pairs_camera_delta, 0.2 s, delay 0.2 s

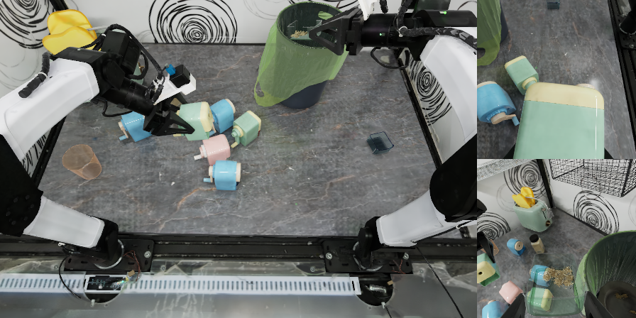R 170 -267 583, -83 -24 50, 54 -57 62, 54. L -114 -89 641, 78 30 54, 8 82 -57, 56. Camera 703, 0 -49 -87

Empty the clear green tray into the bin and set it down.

R: position x=+31 y=-60 z=+22 rotation rx=-7.8 ry=+3.3 rz=+8.7 grip=-4 | L: position x=-55 y=+38 z=+5 rotation rx=+1.1 ry=-6.2 rz=-5.5 grip=-16
